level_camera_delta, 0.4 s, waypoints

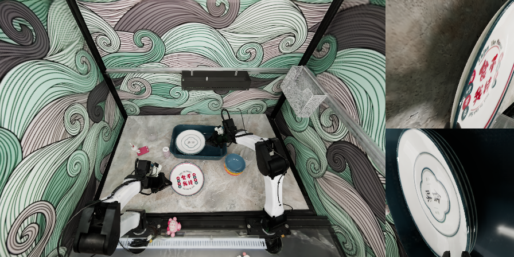R 95 816 575, -74 63 21, 60 77 -20, 11. L -125 843 320, 68 70 22, 66 -71 24, 4. Camera 884, 0 76 65, 100 0 0

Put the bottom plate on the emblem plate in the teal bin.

R522415442503497500514 L503424502502502493496
